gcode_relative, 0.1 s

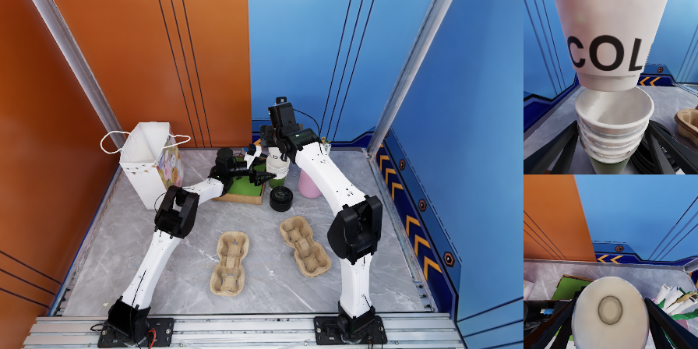R 533 -117 294, 84 3 -54, 5 -100 2, 88. L 530 -95 124, 5 -100 2, -100 -5 3, 85. Camera -137 -47 858, 65 -1 -76, -1 -100 0

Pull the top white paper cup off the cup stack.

T1 G91 G1 X-0.2 Y0.3 Z0.2 A0.0 B0.0 C0.0 S86.3
T2 G91 G1 X0.0 Y0.0 Z0.0 A0.0 B0.0 C0.0 S83.0
